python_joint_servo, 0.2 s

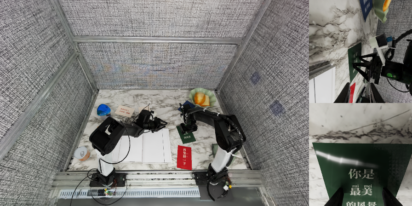R joints 20 105 65 -50 -1 6, 296 -201 15, 0 0 -100, 23 -97 0, 56. L joints -35 107 48 30 36 -72, 317 -39 86, 24 -89 -40, 10 -38 92, 29. Camera -141 52 868, 64 -2 -77, -2 -100 2
right.servo_j([0.341, 1.829, 1.136, -0.873, -0.014, 0.101])
right.gripper.move(0.056)
left.servo_j([-0.604, 1.869, 0.831, 0.529, 0.620, -1.259])
left.gripper.move(0.029)

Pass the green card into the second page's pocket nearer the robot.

right.servo_j([0.258, 1.890, 1.167, -0.873, -0.005, -0.009])
right.gripper.move(0.057)
left.gripper.move(0.028)
